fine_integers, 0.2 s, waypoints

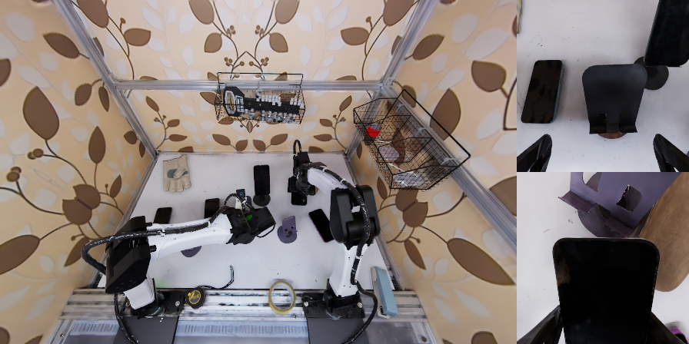R 439 -241 61, 31 -4 -95, -13 -99 0, 71. L 281 14 126, 69 15 -70, 16 -99 -5, 92. Camera -59 -56 801, 64 1 -77, 1 -100 0
43888,-24089,6117,30731,-1969,4964,7117,28090,1355,12642,-27955,-1951,-11560,9240

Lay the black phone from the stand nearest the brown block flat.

40085,-21816,5015,31315,-143,2546,5678,30151,891,12765,-27848,-2423,-12236,9318
